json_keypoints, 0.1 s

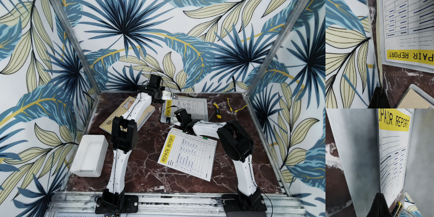R 479 -62 45, 76 -6 -65, 64 -9 76, 1. L 577 67 164, 59 -38 -71, -72 15 -68, 2. Camera -105 79 896, 62 0 -79, -1 -100 -1
{"right": {"points": [387.9, -54.4, 122.4, 472.3, -61.2, 36.7, 485.6, -63.0, 52.4]}, "left": {"points": [506.0, 112.5, 249.5, 568.8, 68.7, 156.5, 584.8, 65.4, 171.4]}}

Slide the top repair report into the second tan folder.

{"right": {"points": [387.9, -54.4, 122.4, 472.6, -61.2, 37.0, 485.4, -62.9, 52.3]}, "left": {"points": [505.9, 112.6, 249.4, 569.4, 68.6, 157.0, 583.9, 65.6, 170.6]}}
